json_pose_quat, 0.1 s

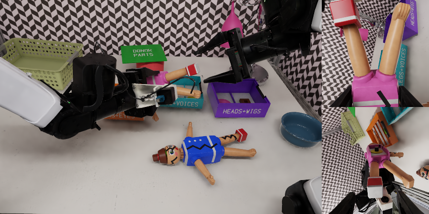R 290 -148 222, 26 81 -53, -50 -36 -79, 61. L 309 -41 151, 68 -70 -20, -43 -16 -89, 60. Camera -157 -24 480, 76 -5 -65, -4 -100 3
{"right": {"position": [0.290, -0.148, 0.222], "rotation": [0.485, -0.824, 0.292, 0.015], "gripper": 0.061}, "left": {"position": [0.309, -0.041, 0.151], "rotation": [0.107, -0.439, 0.638, -0.624], "gripper": 0.060}}

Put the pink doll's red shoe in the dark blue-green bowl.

{"right": {"position": [0.291, -0.132, 0.215], "rotation": [0.493, -0.820, 0.290, 0.009], "gripper": 0.060}, "left": {"gripper": 0.020}}
